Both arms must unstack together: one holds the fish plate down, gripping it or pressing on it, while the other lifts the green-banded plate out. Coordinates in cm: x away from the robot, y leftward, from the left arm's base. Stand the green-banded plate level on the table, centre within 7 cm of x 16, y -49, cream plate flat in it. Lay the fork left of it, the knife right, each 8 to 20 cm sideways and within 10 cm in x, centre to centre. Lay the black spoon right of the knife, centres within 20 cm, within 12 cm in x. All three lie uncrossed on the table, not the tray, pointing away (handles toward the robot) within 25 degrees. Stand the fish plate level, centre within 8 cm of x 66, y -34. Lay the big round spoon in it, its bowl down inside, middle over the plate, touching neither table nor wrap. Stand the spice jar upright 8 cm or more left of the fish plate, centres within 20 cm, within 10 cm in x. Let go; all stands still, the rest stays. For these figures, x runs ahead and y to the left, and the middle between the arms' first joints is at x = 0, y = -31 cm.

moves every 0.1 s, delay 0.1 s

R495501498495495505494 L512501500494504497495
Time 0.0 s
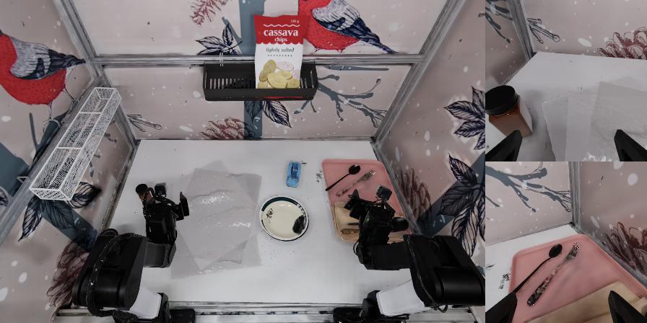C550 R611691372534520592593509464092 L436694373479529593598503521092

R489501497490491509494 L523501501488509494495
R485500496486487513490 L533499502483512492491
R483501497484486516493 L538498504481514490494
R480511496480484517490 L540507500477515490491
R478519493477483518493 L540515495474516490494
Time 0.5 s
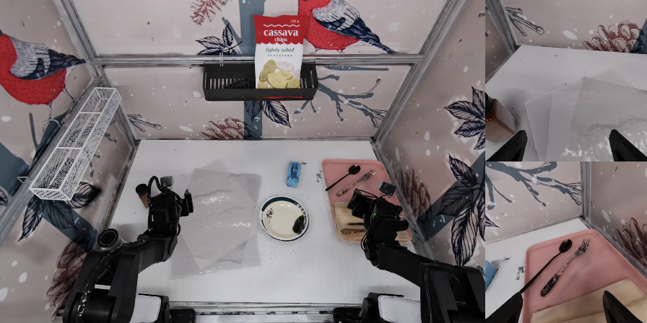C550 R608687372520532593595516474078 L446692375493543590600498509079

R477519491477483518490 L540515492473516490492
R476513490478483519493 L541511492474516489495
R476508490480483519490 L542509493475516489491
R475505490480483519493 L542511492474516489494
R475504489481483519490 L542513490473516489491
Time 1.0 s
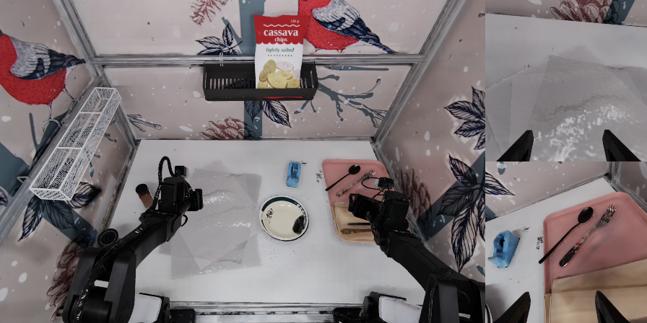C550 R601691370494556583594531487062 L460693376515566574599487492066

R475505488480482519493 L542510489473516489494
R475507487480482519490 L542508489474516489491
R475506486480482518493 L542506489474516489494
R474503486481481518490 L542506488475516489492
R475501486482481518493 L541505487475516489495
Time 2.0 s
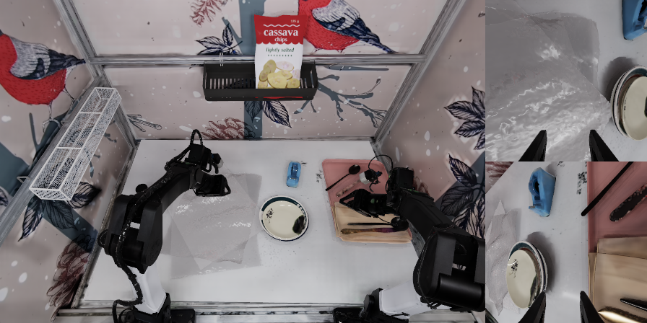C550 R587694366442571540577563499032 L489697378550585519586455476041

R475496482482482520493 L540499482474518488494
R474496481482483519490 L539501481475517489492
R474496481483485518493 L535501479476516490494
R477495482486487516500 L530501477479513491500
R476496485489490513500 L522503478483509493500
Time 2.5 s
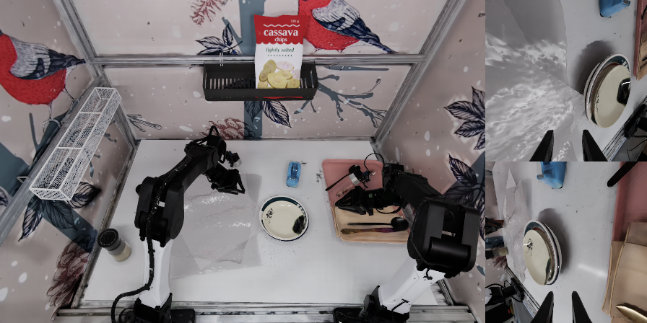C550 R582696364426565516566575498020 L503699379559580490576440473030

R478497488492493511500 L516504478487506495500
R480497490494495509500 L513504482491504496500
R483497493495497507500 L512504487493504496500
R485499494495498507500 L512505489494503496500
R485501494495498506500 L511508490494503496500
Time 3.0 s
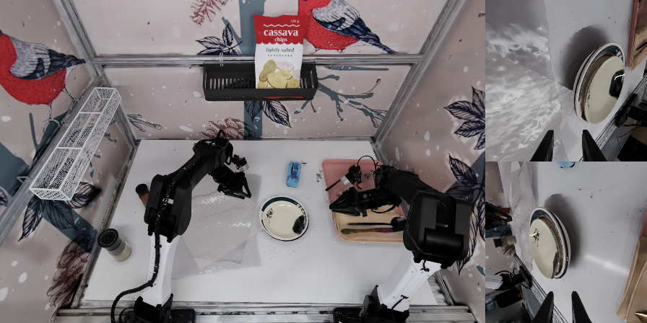C550 R577697362422562509562579499020 L507701375561577482573437475030

R486503494494498506500 L511507491494502497500
R486503494494499506500 L511507491495502497500
R489502494494500506500 L509505492495502497500
R491500494495500506500 L507503493495501497500
R492499494495500505500 L505503493495501497500
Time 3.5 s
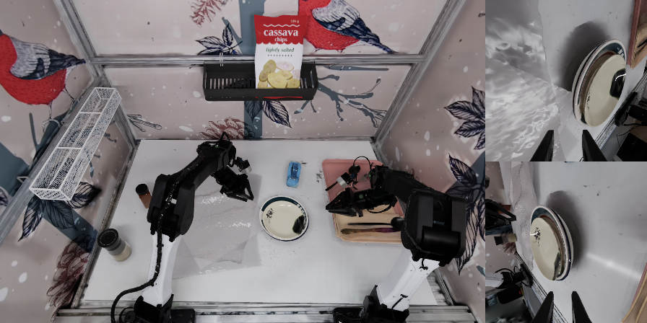C550 R574698363421561507561579500020 L508702374561577480572436474030

R493499493494500505500 L505503493495501497500
R493499493494500505500 L505502493495501497500
R493499493494500505500 L504502493495501497500
R494499493495500504500 L504502494496501498500
R495498494496500503500 L502501495497501499500
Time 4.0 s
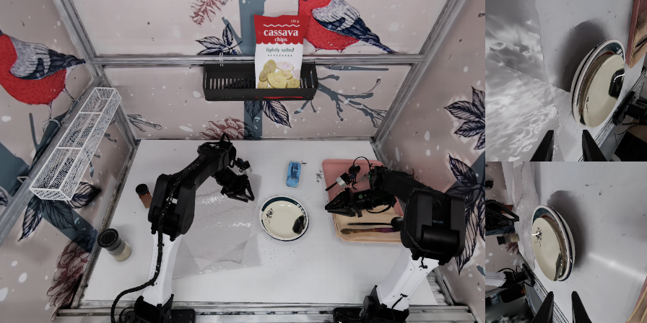C550 R573698362419559506559581498020 L509703373562575478571434476030

R497498495497500502500 L501499496
R499499497 L500498497
hold
hold
hold
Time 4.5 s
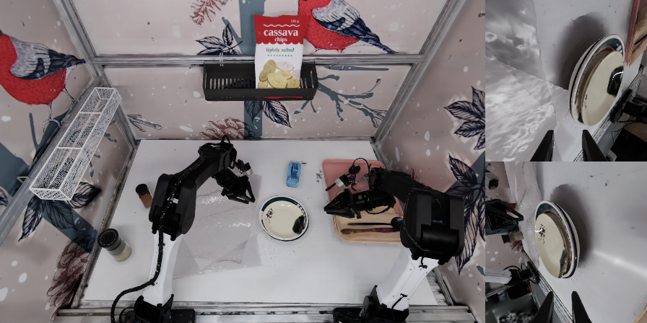C550 R572698361418557504557582496020 L510703372563574476571433477030

L500499502
L500499502
hold
hold
hold
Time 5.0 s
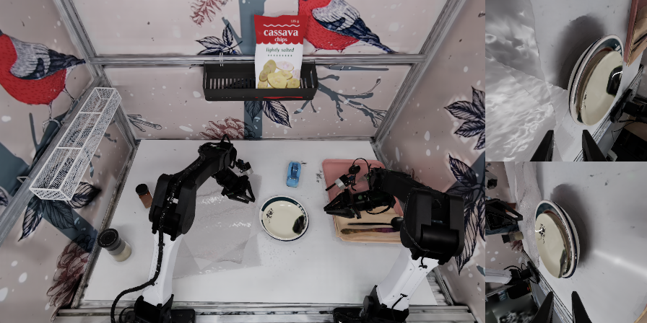C550 R572698361418557504557582496020 L510703372563574476571433477030

R498504500 L503507499
R496508499502500500500 L505514498
R494510499 L507519497
R494508502504500500500 L506522496
R495505505505500500500 L505521497
R497501507505500500500 L503516499
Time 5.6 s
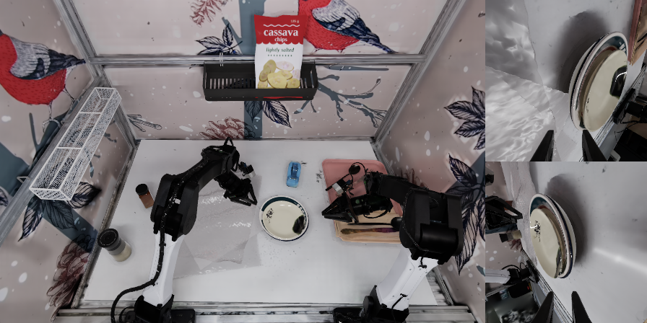C550 R571702359418557503557582495020 L512707371562574476570433475030

R498501506505500501500 L502513500
R497501505504500501500 L502513499
R497502504504500501500 L502514498
R496502503504500500500 L502516497498498501500
R496502504504500500500 L502516497498498501500
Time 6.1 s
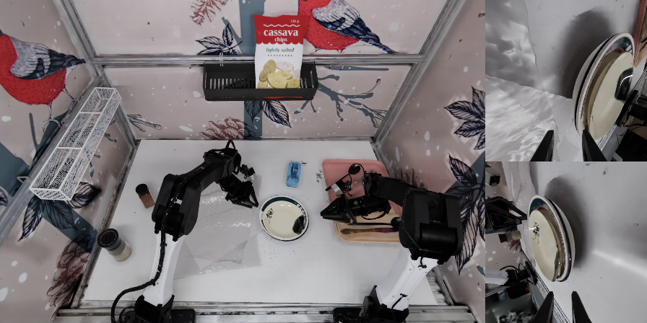C550 R570703359417556504556583496020 L513710370563574476570433475030

R497501504504500500500 L501513498498498501500
R498498505504501500500 L500510498
R499497505504501500500 L500507499
R499496505503500500500 L499506499
R499495506504500500500 L499506498
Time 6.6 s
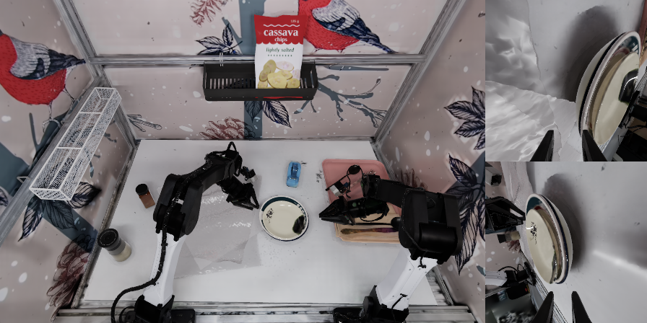C550 R569705358418556505556583496020 L514711370563574476570433475030

R499495506504500500500 L499506498
R500495506504500500500 L499506498
R500495505503500500500 L500504499
R500495504 L500502500
R500496503
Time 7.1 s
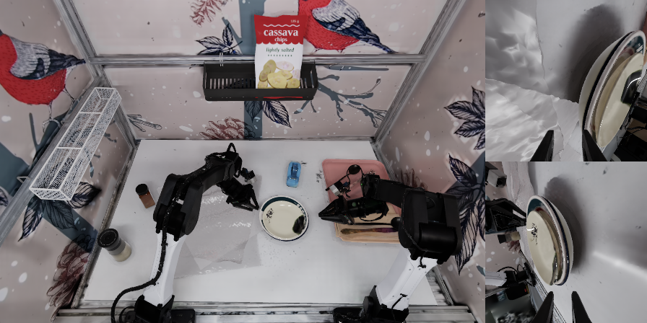C550 R569705359417556505556583497020 L514713370563574476571433477030

R501496503
R501496502
R501497502
hold
hold
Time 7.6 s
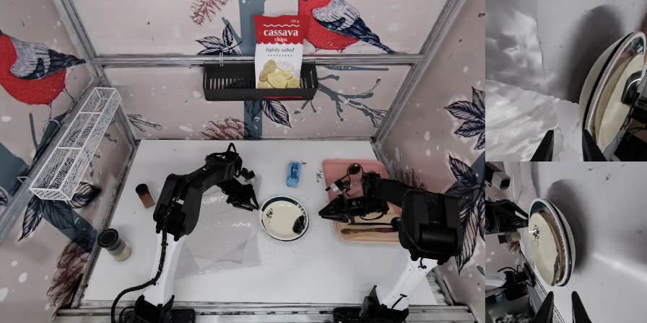C550 R569703360417556506556583499020 L514713370563574476571433477030

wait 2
L503499500
L505499499
L508498498
L509497499
L506497500
L503497502
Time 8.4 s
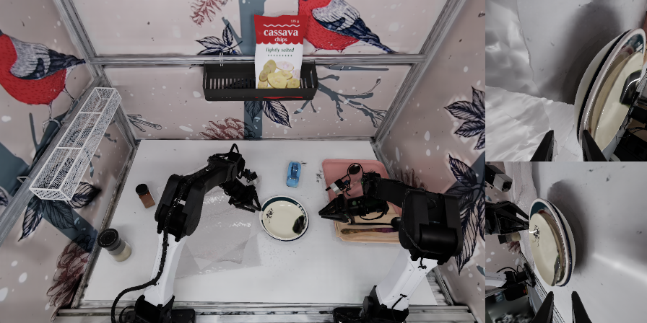C550 R569703360417556506556583499020 L516713368562574475570433477030

L501500503
L500502504
L500505503
L499507502
L499508501
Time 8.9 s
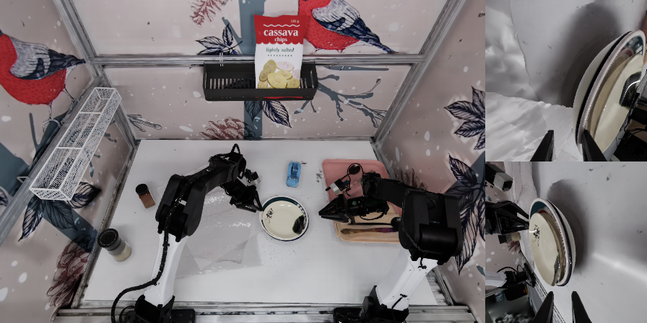C550 R569703360417556506556583499020 L517713369563574475570433477030

L499510501
L498509501
L497509501
L497509501
L497509501
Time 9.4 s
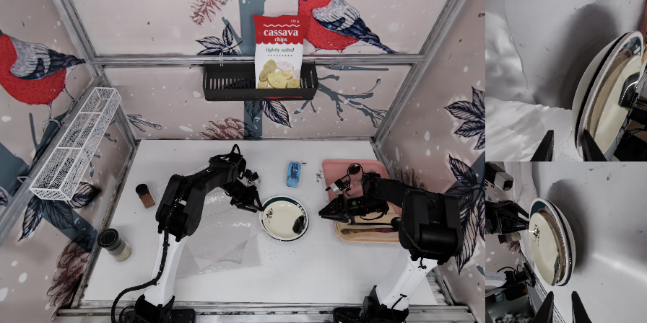C550 R569703360417556506556583499020 L517714369564573476569432476030

L497509501
L497509501
L496508501
L496508501500499503500
L496507500500499503500
L496507500500499503500
L495507500500499503500
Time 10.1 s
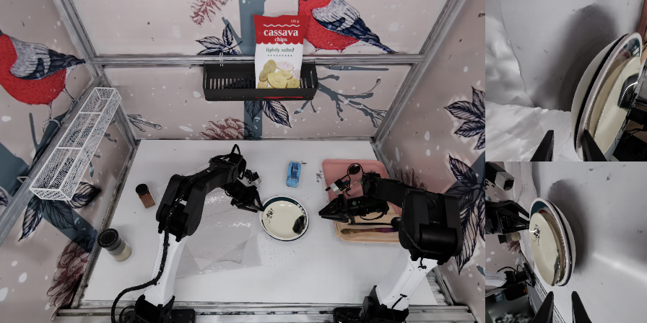C550 R569703360417556506556583499020 L518714369565572476568430477030

L495506500500499504500
L495506500500499504500
L494506500500499504500
L494506500500500504500
L494503500500500504500
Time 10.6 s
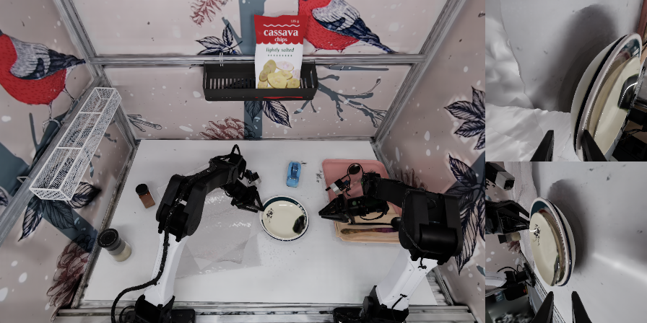C550 R569703360417556506556583499020 L518714369566572476568430477030

L494499500500500504500
L494495501501500504500
L494492501501500504500
L493493501501500504500
L493493501501500504500
L493496501501500503500
L493499501501500503500
L493500501501500503500
L494503500501500503500
L494505500501500503500
L494506500501500503500
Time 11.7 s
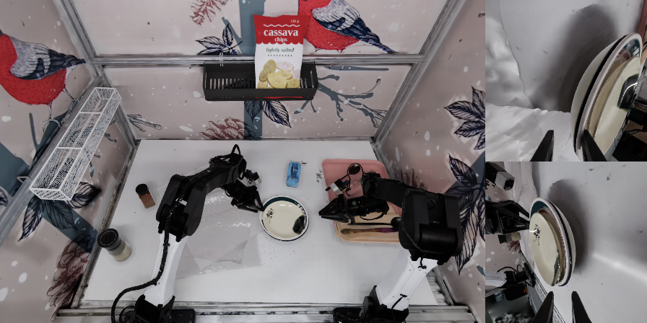C550 R569703360417556506556583499020 L518714369565572476568431477030

L494506500500500503500
L494505500500500503500
L494505500500500503500
L494505500500500503500
L494505500500500503500
L494505500500500503500
L494505500500500503500
L494505500500500503500
L496507499500500503500
L498508498500500503500
L500509498500500503500
L500510497500500504500
L502511497500500504495
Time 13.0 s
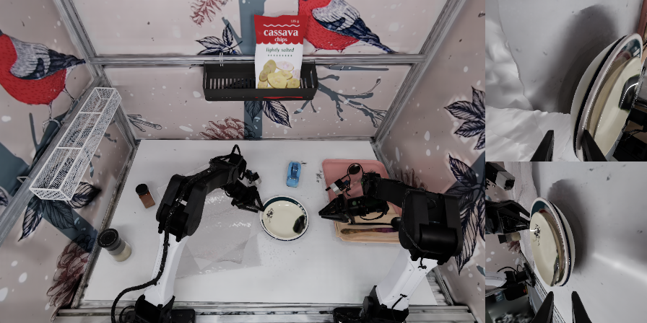C550 R569703360417556506556583499020 L519714369566572476568430477030

L503512496500500504495
L503513495499499504494
L503514495499499505500
L503514494498499505500
L502513495498499505500
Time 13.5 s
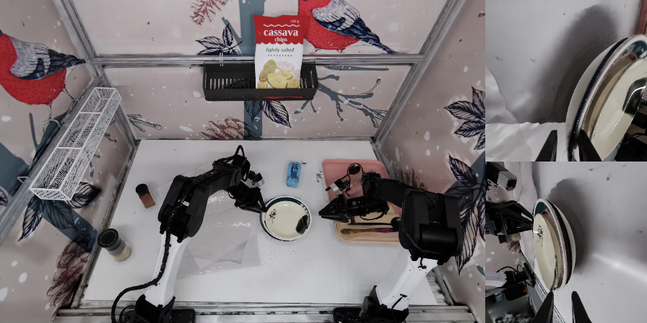C550 R569703360417556506556583499020 L522716368565572477568431475023

L502512495498499504495
L503511496499500503495
L501510496499500503500
L499509497499500503500
L498507498499499503500
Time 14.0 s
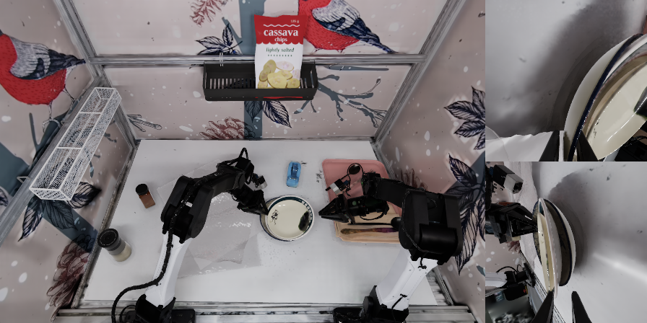C550 R569703360417556506556583499020 L524718367565573477569431476019

L497507499499499503500
L497507499
L497506499
L497507499
L497506499
R495499501500500495500 L497506499
R491498502501501489500 L497507499
R488500502501501488500 L497507499
R489501503502501490500 L497506499
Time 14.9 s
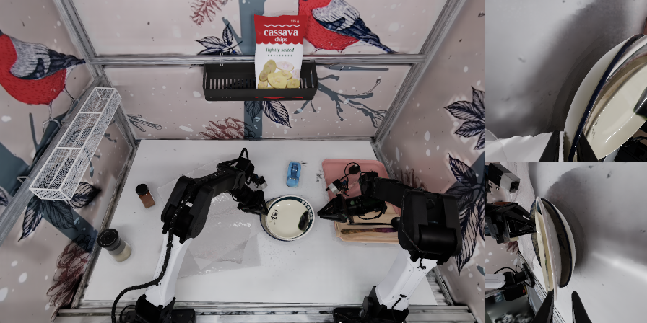C550 R566703359420560505560580499020 L524718367565573477569431476019

R492505504502502493500 L497506499
R494509504501502495500 L497506499
R493510503501502496500 L497506499
R492509504502502497500 L497506499
R491510504502502497500 L497506499
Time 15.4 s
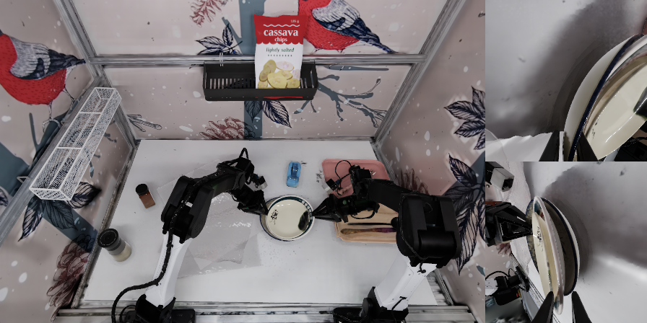C550 R563706360423563505563577498020 L524718367565573477569431476019

R491510504502501497500 L497507499
R494507504502501497500 L497506499
R498505504502501498500 L497506499
R500505502 L497506499
R500505501 L497507499
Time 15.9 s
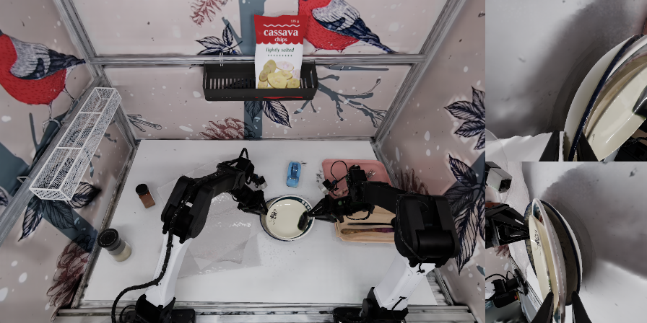C550 R560707361423563506564577499020 L524718367565573477569431476019

R500504500500501498481 L497506499
R500504500500501498481 L497506499
R500504499500501498494 L497503499
R499503499 L496500499
R501500498 L496496500
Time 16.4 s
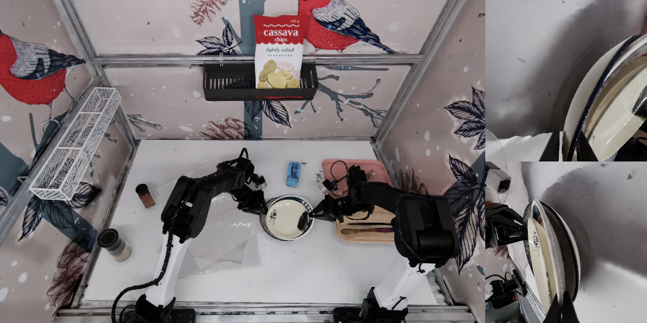C550 R561707361423564507564577500005 L524718367565573477569431476019

R503497499 L496492501
R506496498 L497492501
R509495499 L497493501
R509495499 L497493501
R510494498 L497493501
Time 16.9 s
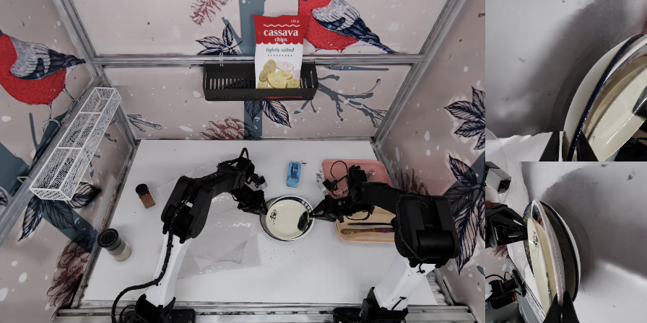C550 R561707361423564507564577501005 L524717367564573477569432476019

R513493498 L497493501
R514493498 L497493502
R512493499 L497493501
R508493500 L498494502
R505493502 L501493503500500498482
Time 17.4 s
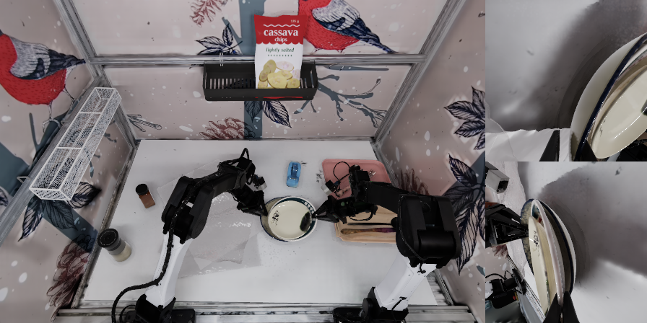C550 R563707360424565506565576498005 L523718366560576476573436477018

R504493502 L501495504501500498482
R503494502 L499497504502500499494
R501495502 L499498504501499498495
R500495502 L499498504501499498495
R499495502 L500498504
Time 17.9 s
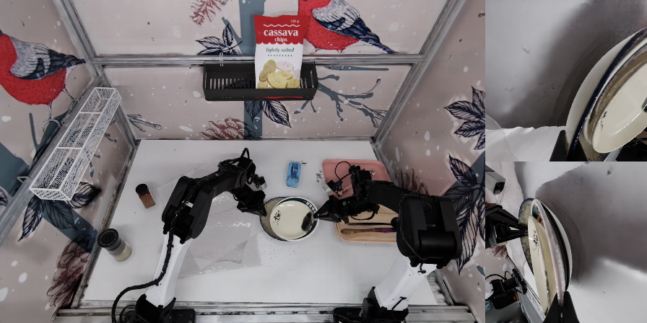C550 R565707360425566506566575497005 L523717366560576476572435476006

R499495502 L500498504
R499496502 L500498504
R499496502 L499498504
R499496502 L499498504
R499496502 L499498503
R499497502 L499498503
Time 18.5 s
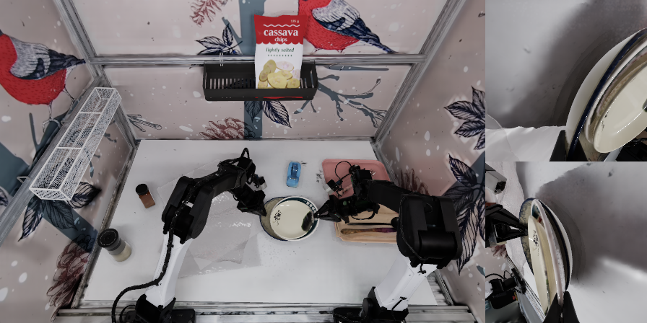C550 R565706360425566506566575499005 L523717366560576476573435477006

R499498501 L500498502
L502498501
L502498500
L502498500
R500491500498500509497 L502498500
R502483499497500516497 L502498500
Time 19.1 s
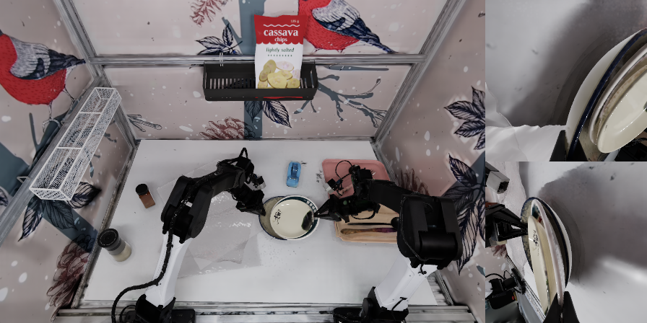C550 R565706360424565507565576500005 L522718367561575476572434477006

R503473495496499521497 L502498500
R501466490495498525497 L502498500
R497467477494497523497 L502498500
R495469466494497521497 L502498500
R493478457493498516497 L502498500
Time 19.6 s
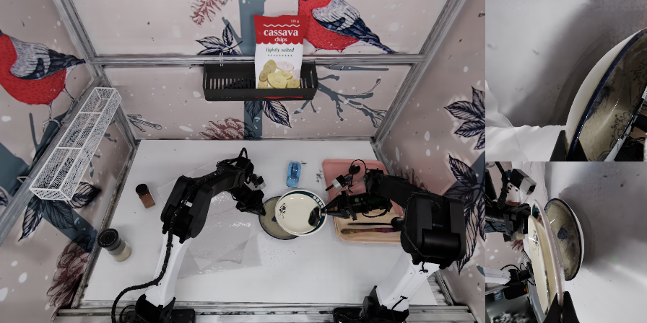C550 R569697358415552506552585502005 L522718367561575476572434478006

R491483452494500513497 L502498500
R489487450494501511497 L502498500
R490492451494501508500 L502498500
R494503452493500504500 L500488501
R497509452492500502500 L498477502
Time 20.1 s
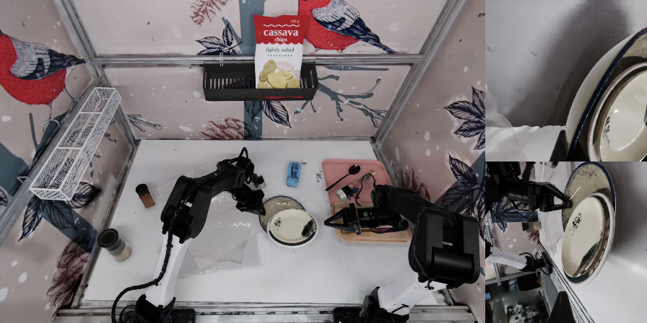C550 R567690342409542508542591503000 L522717367561576477572435476006

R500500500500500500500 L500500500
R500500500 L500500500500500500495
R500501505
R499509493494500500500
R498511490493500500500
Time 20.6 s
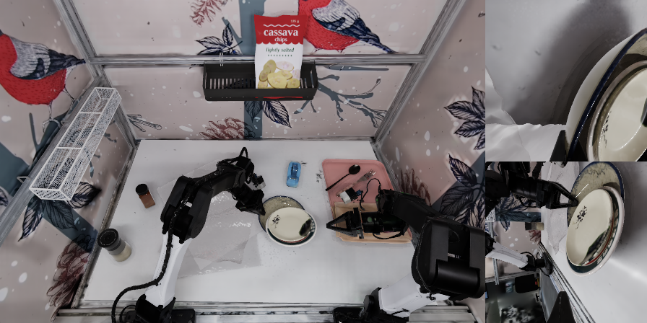C550 R567688342409540511541591508000 L522717367560577477573436477006

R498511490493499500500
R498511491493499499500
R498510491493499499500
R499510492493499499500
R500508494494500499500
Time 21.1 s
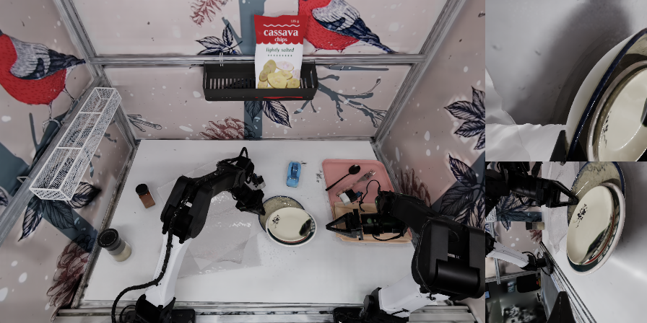C550 R567689341409539511540591507000 L522717367560577477573436477006

R501507496495500499500
R501506497495500499500
R501505498496500499500
R500503498
hold
